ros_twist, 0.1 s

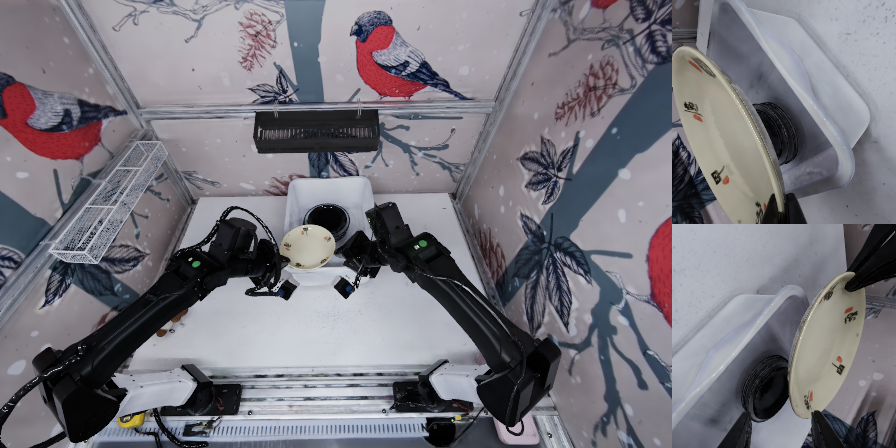R 269 -75 273, 36 63 -69, 34 59 73, 37. L 277 76 249, 48 -55 -68, -45 52 -73, 4. Camera -121 -63 877, 64 1 -77, -1 -100 -2

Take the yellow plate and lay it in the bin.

right_twist: {linear: {x: 0.026, y: 0.033, z: -0.029}, angular: {x: 0.00, y: -0.05, z: 0.00}}
right_gripper: {position: 0.030}
left_twist: {linear: {x: 0.000, y: 0.000, z: 0.000}, angular: {x: 0.00, y: 0.00, z: 0.00}}
left_gripper: {position: 0.000}
